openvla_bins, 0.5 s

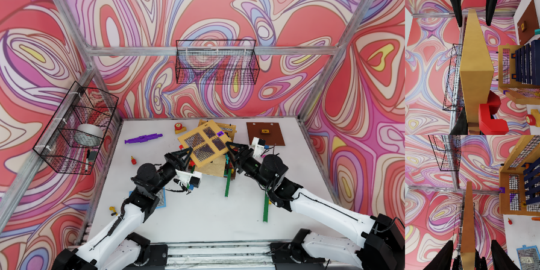R 98 49 732, -67 -56 49, 7 61 79, 45. L -48 62 729, 67 -62 41, 5 59 81, 12. Camera 905, -1 -63 -77

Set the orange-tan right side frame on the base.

128 128 128 128 126 128 124 128 128 128 128 128 128 0
